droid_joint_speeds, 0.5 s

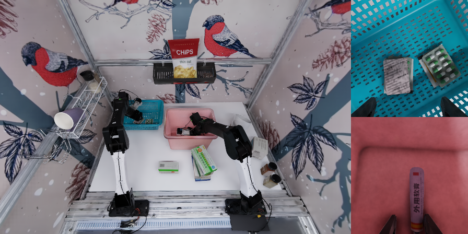R joints 27 131 95 -35 -29 -60, 407 -5 18, 3 57 -82, 100 1 4, 31. L joints 10 143 137 -63 16 35, 564 341 94, 37 -22 -90, -49 -87 1, 76. Camera -122 61 886, 65 0 -76, -1 -100 0

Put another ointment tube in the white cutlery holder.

[0.00, 0.00, -0.04, 0.05, 0.00, 0.00, 0.63, -0.04, -0.10, 0.06, -0.13, -0.01, -0.05, 0.12]
